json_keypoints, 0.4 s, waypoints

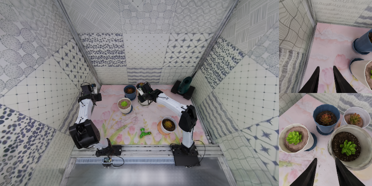R 399 44 195, 48 38 -79, 61 -79 -1, 44. L 395 433 211, 64 8 -76, 13 -99 1, 36. Camera -98 55 887, 62 0 -78, 0 -100 0
{"right": {"points": [341.4, -1.9, 289.6, 380.1, 69.5, 195.7, 418.8, 18.9, 194.8]}, "left": {"points": [317.5, 422.9, 302.3, 398.3, 405.0, 211.1, 390.8, 460.3, 210.6]}}

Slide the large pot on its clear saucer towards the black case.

{"right": {"points": [402.3, -128.8, 282.6, 459.4, -65.3, 192.0, 484.6, -126.4, 189.3]}, "left": {"points": [317.6, 423.0, 302.3, 398.3, 405.2, 211.1, 390.9, 460.2, 210.6]}}
